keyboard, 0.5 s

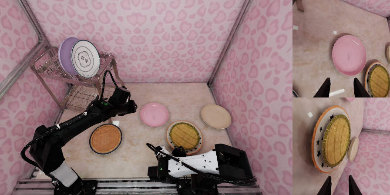R 175 769 282, 40 50 76, 21 -87 45, 26. L -81 685 501, 38 73 57, 90 -43 -5, 40. Camera 873, 0 77 64, 100 1 0

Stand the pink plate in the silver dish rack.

L> d4 f53 w24 k6 l3
